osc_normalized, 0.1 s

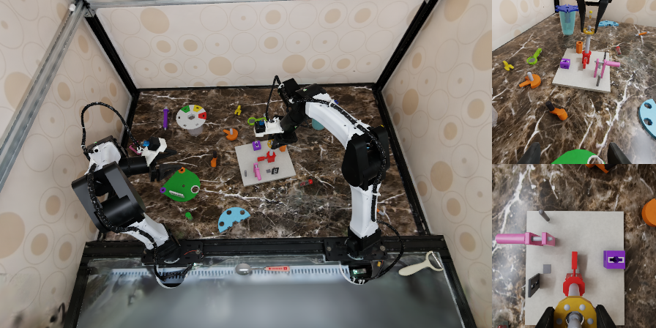R 353 -45 139, -9 46 -88, 98 22 1, 36. L 268 286 178, 35 -86 -37, -93 -37 0, 56. Camera -150 43 923, 47 1 -88, -2 -100 -2

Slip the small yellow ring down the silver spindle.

[-0.003, 0.003, -0.002, 0.000, 0.000, 0.000, 1.00, 0.000, 0.000, 0.000, 0.000, 0.000, 0.000, -0.21]
